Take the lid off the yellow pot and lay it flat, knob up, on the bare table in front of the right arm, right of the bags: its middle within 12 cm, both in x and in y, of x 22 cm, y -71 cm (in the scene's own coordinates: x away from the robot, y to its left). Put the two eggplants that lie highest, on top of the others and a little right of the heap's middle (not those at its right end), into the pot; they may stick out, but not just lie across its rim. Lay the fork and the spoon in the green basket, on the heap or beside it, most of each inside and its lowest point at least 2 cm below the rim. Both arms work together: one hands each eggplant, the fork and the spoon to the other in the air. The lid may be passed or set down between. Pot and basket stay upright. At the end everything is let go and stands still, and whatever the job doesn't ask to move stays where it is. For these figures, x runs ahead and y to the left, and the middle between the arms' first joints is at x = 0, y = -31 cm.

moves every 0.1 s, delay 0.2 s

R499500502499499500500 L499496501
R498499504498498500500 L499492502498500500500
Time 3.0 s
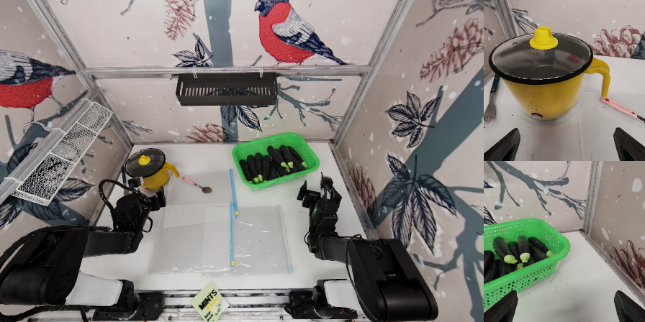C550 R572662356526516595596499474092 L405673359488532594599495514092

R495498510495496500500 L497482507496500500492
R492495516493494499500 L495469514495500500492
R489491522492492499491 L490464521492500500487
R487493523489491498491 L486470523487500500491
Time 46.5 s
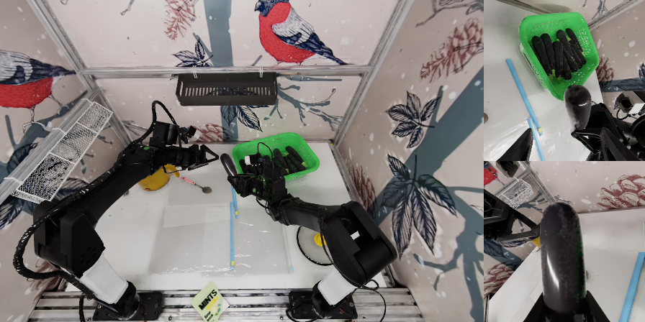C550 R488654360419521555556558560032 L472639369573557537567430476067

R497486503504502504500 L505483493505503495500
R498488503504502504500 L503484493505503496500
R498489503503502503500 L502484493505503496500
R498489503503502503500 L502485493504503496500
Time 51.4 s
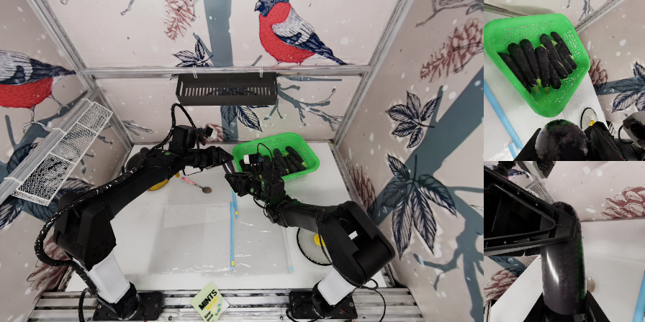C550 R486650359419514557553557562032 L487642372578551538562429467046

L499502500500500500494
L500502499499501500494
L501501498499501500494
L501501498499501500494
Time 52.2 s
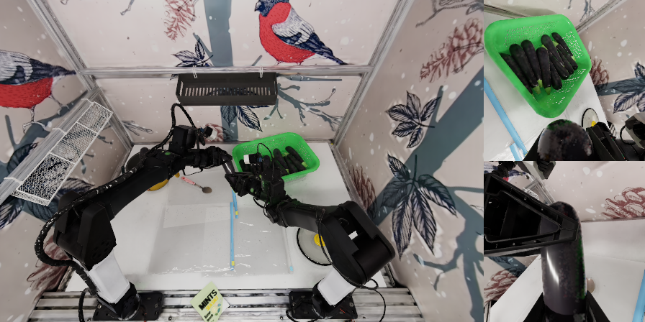C550 R486650359419514557553557562032 L487642372577551538563430467037

R501500500499500500527 L501501498
R501500500499500500516
hold
hold
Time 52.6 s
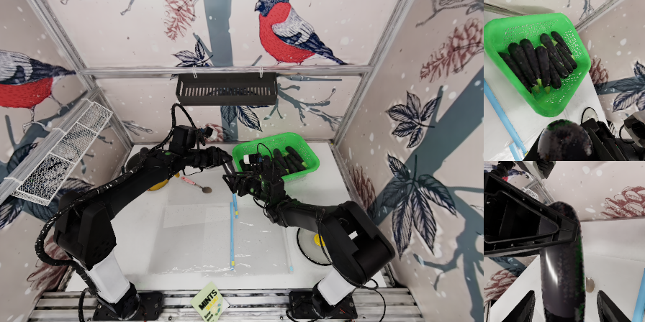C550 R486650359419514557554557562058 L487642372578551537562429467037

hold
R502498499 L498498500
R504497498 L497497500
R509497494 L492495498
R513496490 L489492497
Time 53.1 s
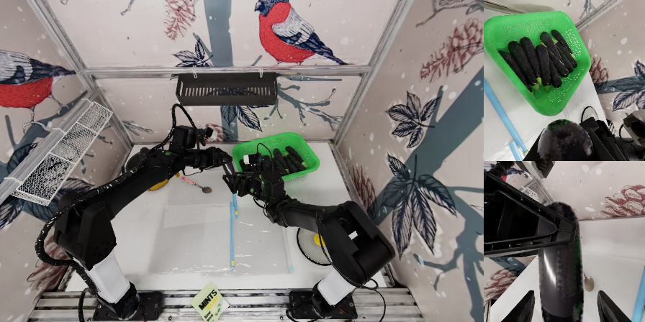C550 R486651359419515557554557562058 L487643371578551537562429467037

R519495484502500499500 L480488497503499502500
R524495482502500498500 L470483499504497503500
R524497483505499496500 L460478501507496506500
R521499484506498493500 L455474502509495507500
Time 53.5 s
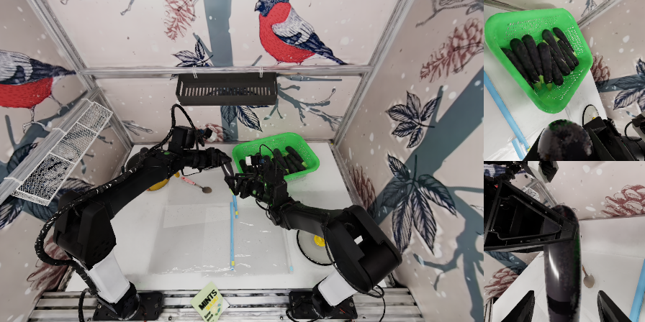C550 R489649357419514557554557562058 L485643371577553536564430468037

R516503487506498493500 L462476502509496507500
R513505488507498491500 L461478506510495509500
R511506490508498489500 L459479509511495511500
R511506490509498488500 L454476513512494512500
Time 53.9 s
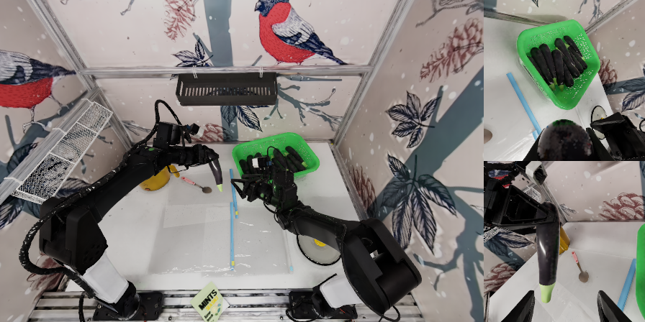C550 R494647353419514557555551566058 L473640373572555541569435467037

R511505491510498487500 L450473516514493513500
R510507492511498486500 L450471516515493514500
R509508492511497485500 L451472515515493515500
R508509493508498488500 L462475510513494512500
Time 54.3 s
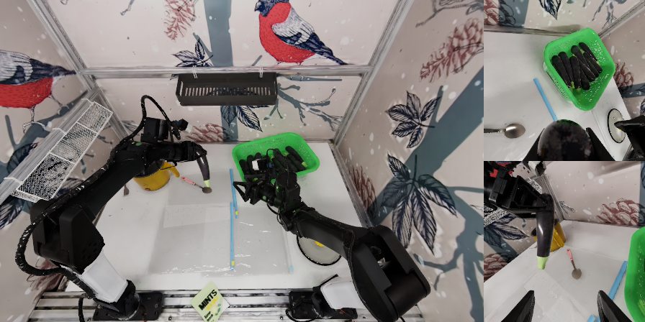C550 R496647351420517557559539571058 L460638378564559549576445466037

R509508494509498488500 L462476510512494512500
R509507494510498487500 L459476511513494512500
R510507494511498486500 L453473515514493514500
R509506494509499488500 L460475512513494512500
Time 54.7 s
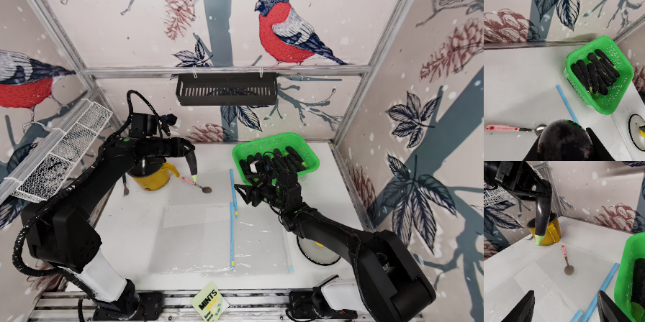C550 R497648350420520556560527575058 L450637381556562555583456466037

R509506495509499488496 L460477512512494512500
R509507495509499487500 L459480512512494512500
R510507495510499486500 L452480514512493512500
R509506496509500489500 L460481512511494510500
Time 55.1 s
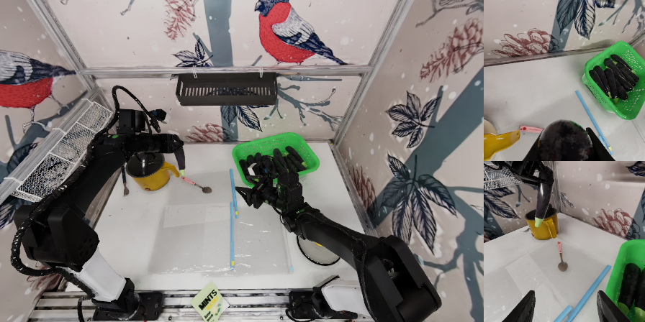C550 R498648349421524556559510580056 L438634386546562564589469466037

R509505496510500489500 L461482513511494510500
R509507495510500487500 L460484514512495511500
R510508494511499486500 L454485517513494511500
R509508495508500488500 L461486515511495509500
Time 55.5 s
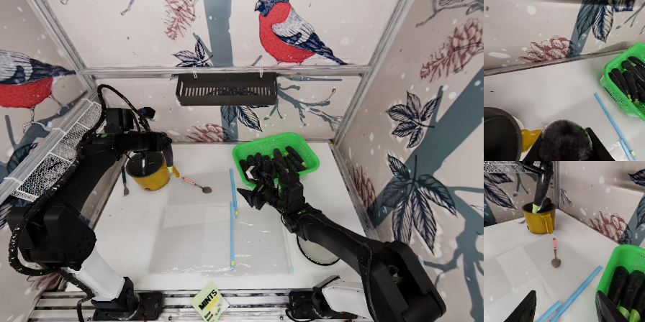C550 R500648348422526557558496581055 L426633389538562569593479469037

R509509494509499488500 L463491515510495509500
R509509494509499487500 L468495514508496508500
R509508494509499487500 L467497514508496508500
R508507495508500489500 L470497512507496507500
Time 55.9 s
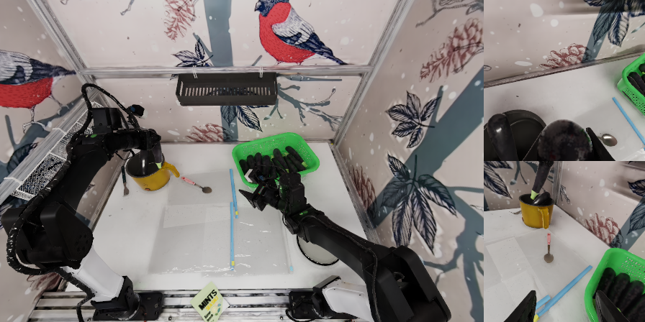C550 R501648348425529559556481581055 L415631392531559575595488471037

R507508495507500489500 L474496510507497506500
R507509494507500490500 L479496508506497505500
R506509493506499490500 L480498508505497504500
R505508493505499492500 L482500507504497504500
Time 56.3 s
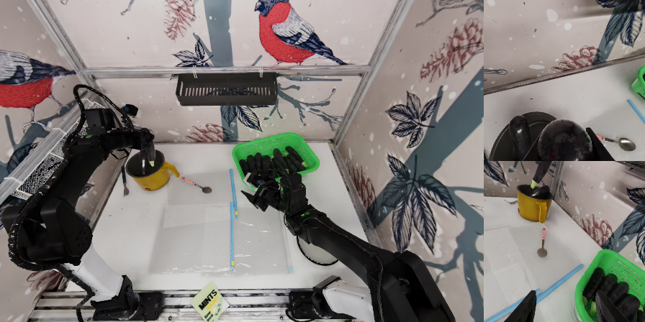C550 R503649347427531561553469579055 L407632394526557578596494472037

R504507494505499492500 L484501506503497503500
R504507494503499494500 L487500505503498503500
R504507494504499493500 L486500504503498502500
R505507493505499492500 L486499505503497502500
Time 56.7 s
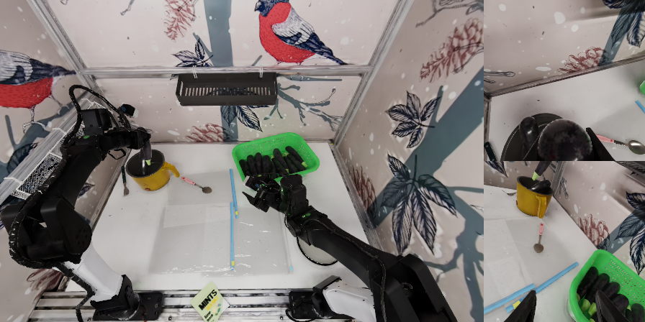C550 R504649347429532562550460577055 L404632396524556579596497473037

R505507493505499492500 L487500504503497502500
R504507493504500493500 L491500504503498502500
R504508494503500494500 L493499503502498501500
R503508495501500496500 L493499503
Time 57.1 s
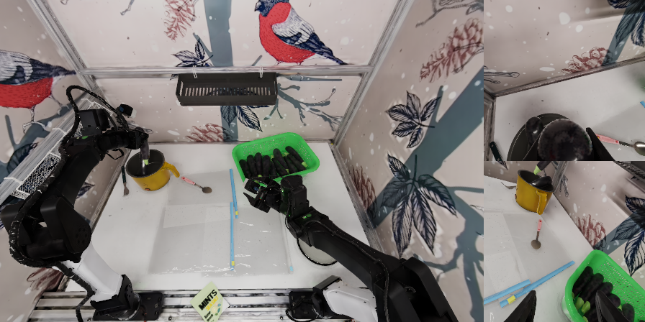C550 R504649346430533563546453575055 L402632396523555580596499474037

R503508495 L493499502
R503507495 L493499502
R503507495 L494499502
R502505496 L496499502
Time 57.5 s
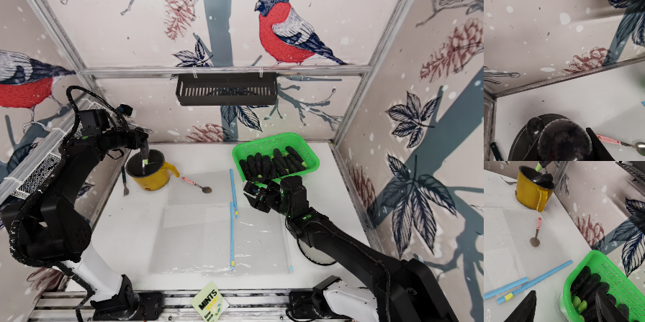C550 R505649346431533564544450574055 L401632397522555581596499474037

R501502498 L498501501
L498502500
L499502500
hold
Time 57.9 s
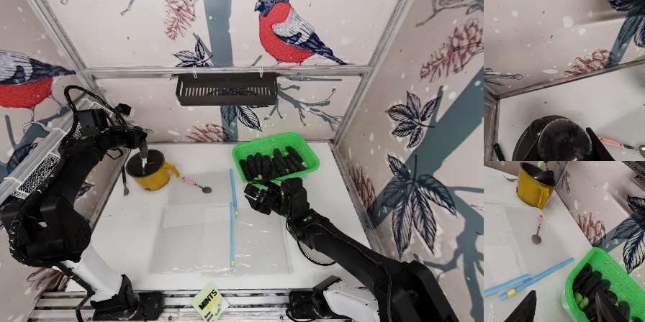C550 R505651345431535564544450575055 L400632397521554582597500474037

hold
hold
hold
R500500500501500499500 L500505500498500500500
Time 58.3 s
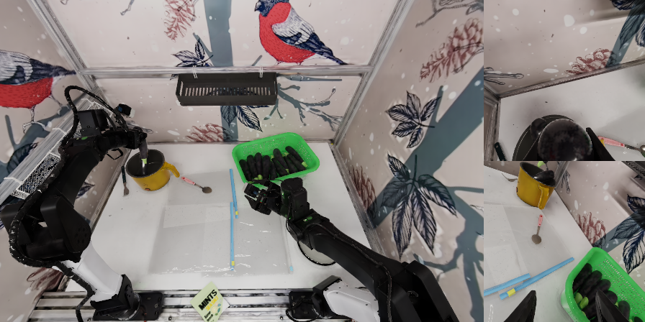C550 R505651345431535564544450574055 L400632397521554582597501475037

R500500500502500498500 L500510501497500501500
R500500500504499495500 L501524503491500502500
R500500500506499493500 L502536504486500503500
R500500501509498490500 L504544505483500504500
R501499501511498488500 L504544504482501505500
R501499502510498489500 L507534501485502505500
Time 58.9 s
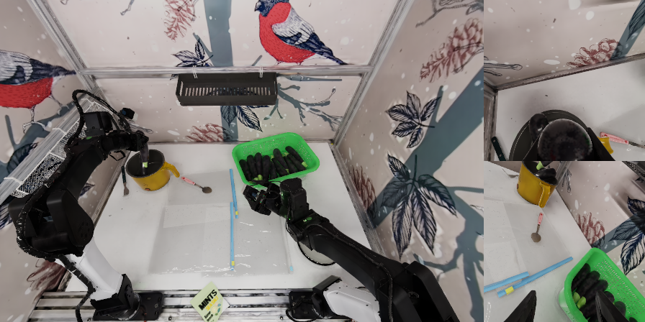C550 R505651345432535564541445573055 L398641399519561577597499477037

R502499502513498486500 L508530500488502504500
R502499502515498483500 L507531498489502504500
R501499502518497480500 L506528499492502503500
R502499502519497479500 L506525499494502503500
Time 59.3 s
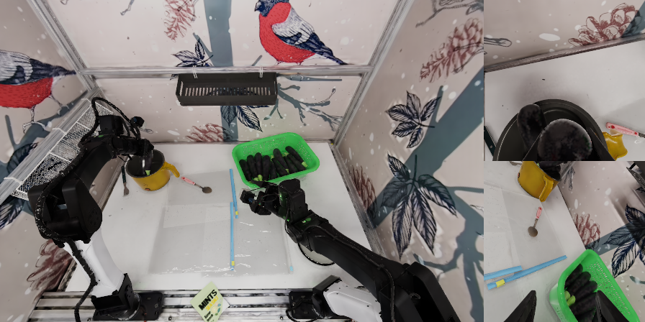C550 R505651345434536566531433568055 L398655400516573566598498478037

R503500503519497478500 L506516499496502502500
R504500503520497478500 L507510499498502502500
R503499504520497478500 L508507499499503501500
R503498504521497478500 L508506499499503501500
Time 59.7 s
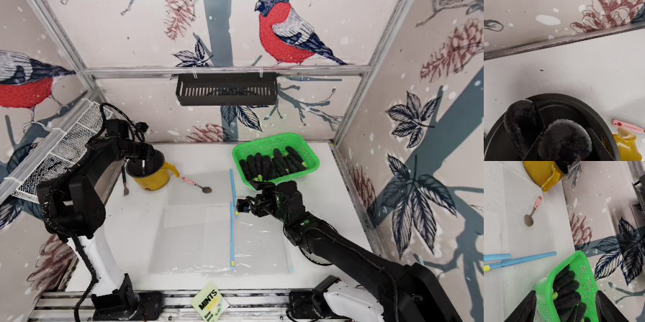C550 R505651344439537570514418555055 L398662400514577562598499479037

R502495505521497479500 L507504499499503501500
R502493505520498481500 L507503499
R502492505518498485500 L507503499499503501523
R502492505516499487500 L507503499499502501523
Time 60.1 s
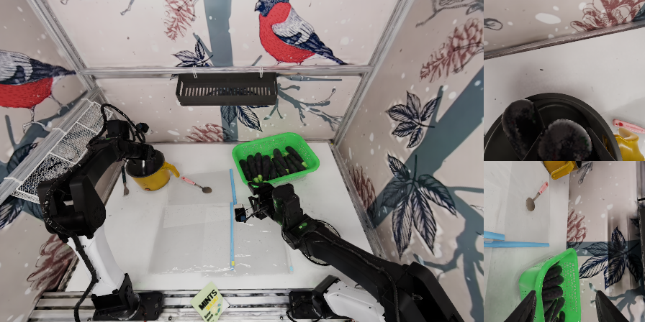C550 R505653344444538573492409541055 L398663400514577562598499478037

R501492505512499491500 L507501498499502500513
R500491505510500494500 L504498497
R500491504507500498500 L501491494
R500492504505500499500 L499484491
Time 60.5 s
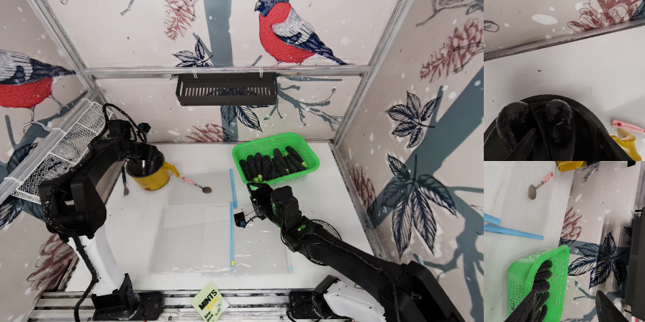C550 R506653344447536576478407529055 L399663400515577562597500477059

R500493503504500500500 L499474487
R500494503503500501500 L499462485500499500500
R500494503503501501500 L503454484502495500500
R500496502 L507448483504492500500
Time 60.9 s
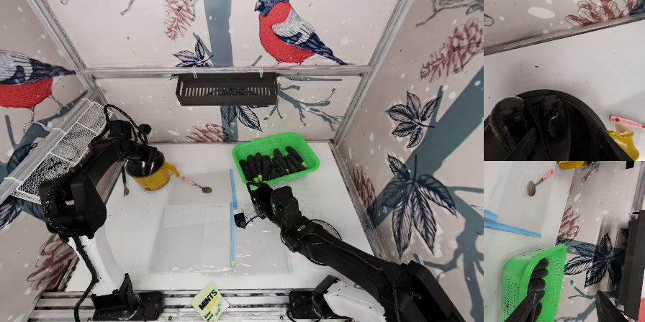C550 R506652345447535577476406526055 L400664398515580559597499476059

R500498502 L514455482504486500500
L521468482503482500500
L527488481501476499495
L527499484501471499495
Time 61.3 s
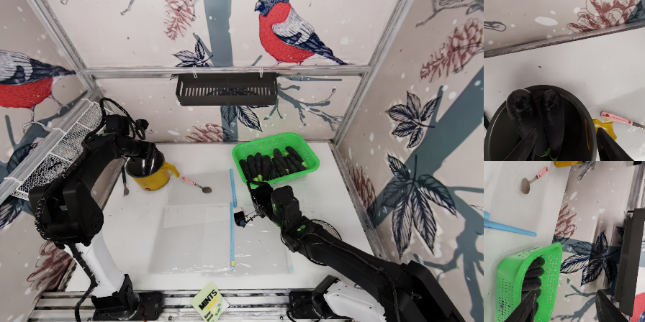C550 R506650345448532579477406524055 L403654394510579561598501482059

R500502500 L525501487503467499494
R499502500 L523497489505465500495
R499502500 L521495490507464500494
R500502500 L520496490508463500500
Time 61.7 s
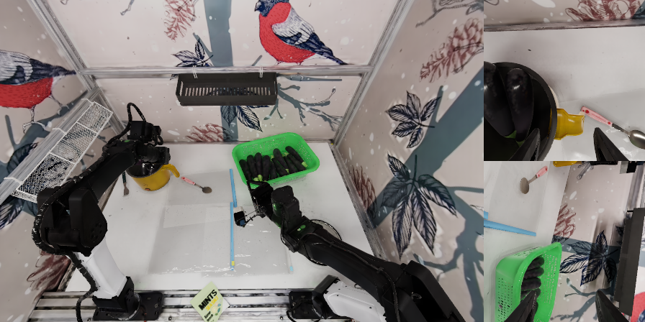C550 R506650345448532579477405523055 L416660389498582557600502502052

R500502500 L518503489507463500495
L517511488505463500500
L506514490503470501500
L506517490501471501500
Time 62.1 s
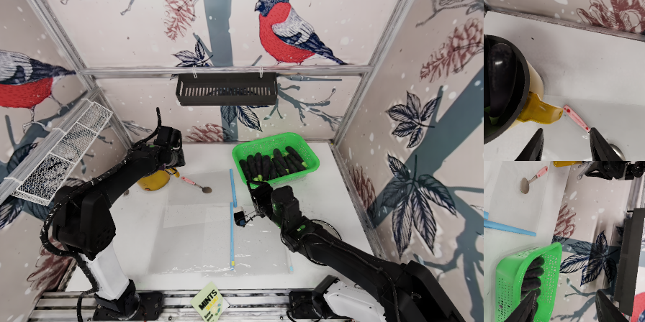C550 R506650345448532579477406523055 L427661386483579559597502526046

L508515490503471501500
L507508492504474501500
L512514489503474502495
L513517487502473502495
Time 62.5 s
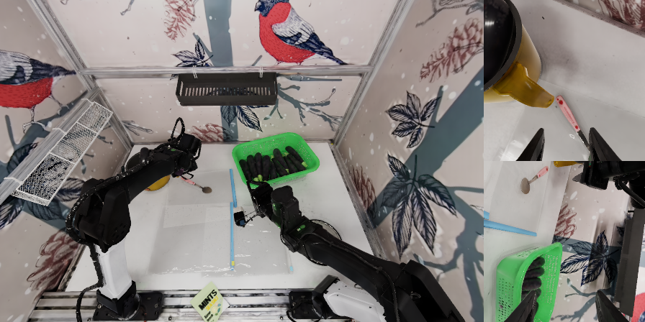C550 R506651345448533579477406524055 L434670384468579552586502551044

L509513489502475502500
L507514486501477503500
L503510485500479504500
L502507488501480504500
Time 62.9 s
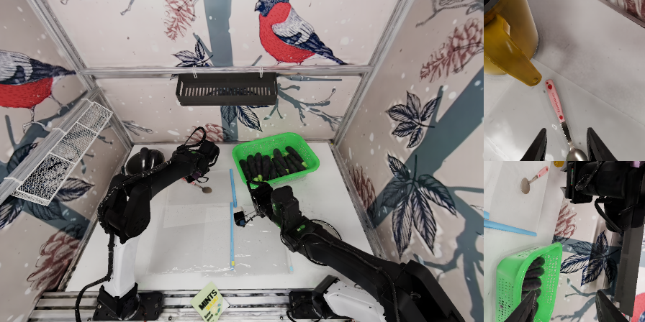C550 R506651345448533579477406524055 L442677382460579546576500565040

L499505488500483504500
L497503488500486504495
L495501488499488505495
L495499490499489505500
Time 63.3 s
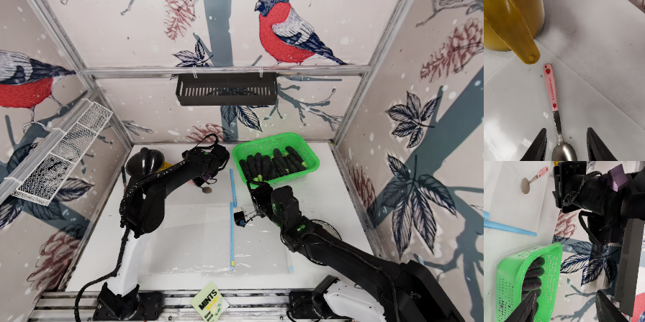C550 R506651345448533579477406524055 L447683381453579540563499577038

L496499491499491505500
L496500490499492505500
L493498490499493506500
L494497491499493506500
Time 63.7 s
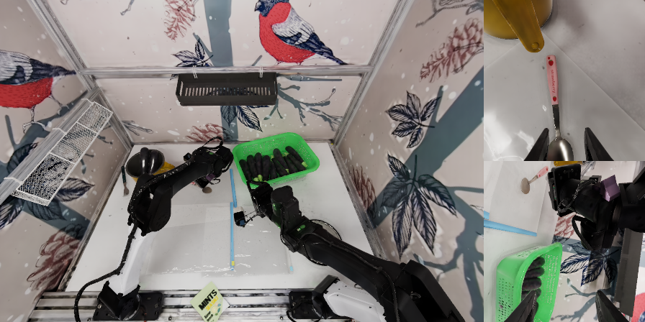C550 R506651345448533579477406524055 L449685380451579536557498582035

L495497492499493506500
L494496493499495506500
L492495492498496506500
L490494492498497506500
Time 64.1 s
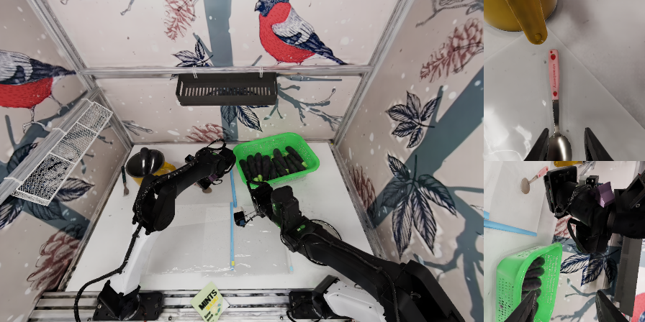C550 R506651345448533579477406524055 L451686379449579534553497585035

L490493493498498506500
L490494494498498506500
L490494494498498506500
L491494495498498505500
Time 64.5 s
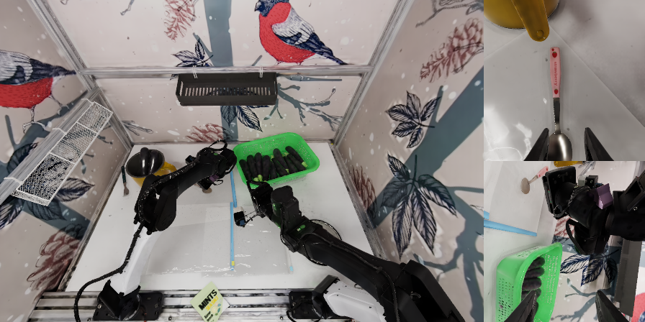C550 R506651345448533579477406524055 L451687378449579533552498585035

L493496495498499504500
L495498496
L497500498
hold
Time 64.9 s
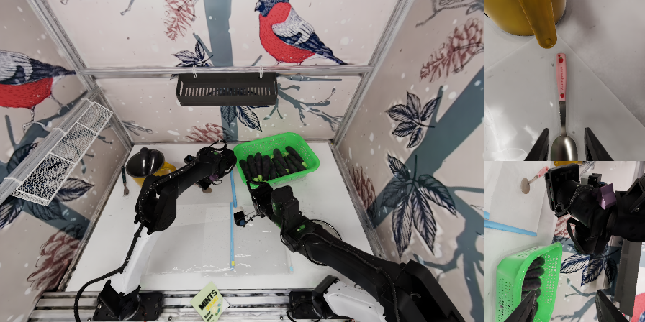C550 R506651345448533579477406524055 L449685377445577532551501586035

hold
hold
hold
hold
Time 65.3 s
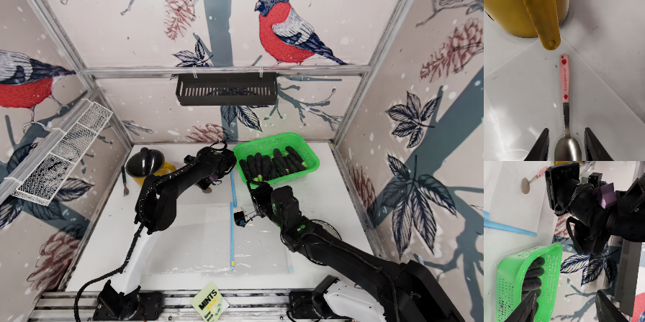C550 R506651345448533579477406524055 L448685377444577531551502586035

L500504505502499498500
L499508510504499497500
L494517513504498497500
L489525515503497498500
L483530513501497499500
L480530512
L482525508
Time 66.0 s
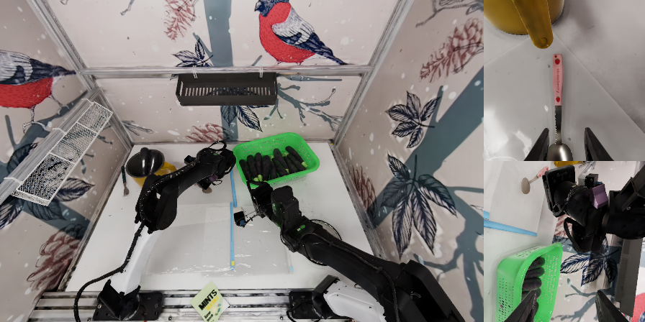C550 R506651345448533579477406524055 L448689380445577533549498587035

L486520508500500500500
L490515505499501500500
L492512503
L493508499497501501500
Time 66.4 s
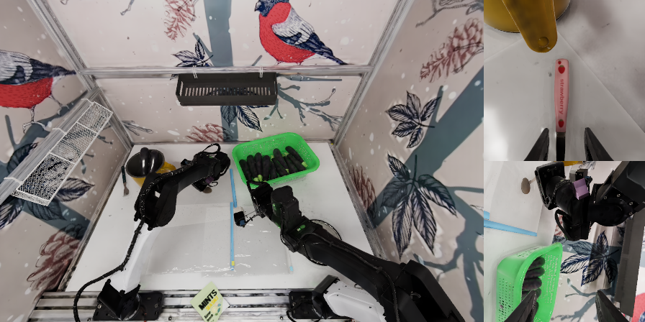C550 R506651345448533579477406524055 L442696382444577531547499588035

L493506498497501501500
L495504498
L495504498
L495504498498501501494
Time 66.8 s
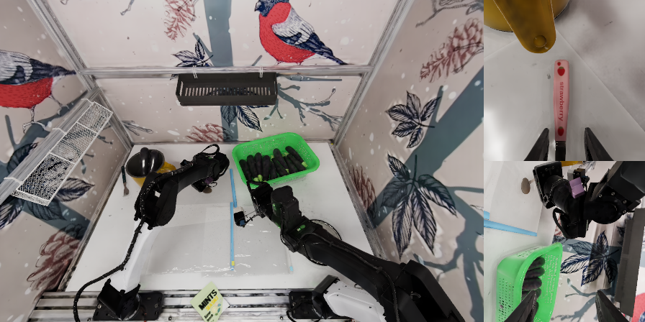C550 R506651345448533579477406524055 L441697382444577530547499588035

L495504498498501501494
L495504498498501501488
L495504498498500501488
L496502499499500500488
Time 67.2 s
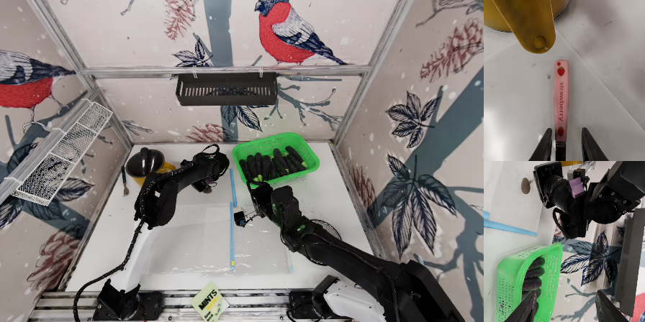C550 R506651345448533579477406524055 L441698382444577530547500588027

L498502500499500499489
L499502499499500499491
L501502499499500499493
L501502499499500498495
